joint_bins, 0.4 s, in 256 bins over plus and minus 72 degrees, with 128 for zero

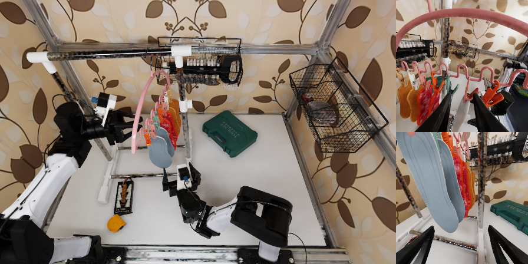R joints 67 102 33 71 50 3, 270 18 196, 95 31 4, 32 -94 -10, 93. L joints -3 75 65 8 75 -9, 312 130 401, 20 -98 -1, -96 -20 17, 40. Camera -120 -65 887, 64 1 -77, 1 -100 0

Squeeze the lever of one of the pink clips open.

132 139 144 133 140 118 254 127 128 128 131 128 124 109
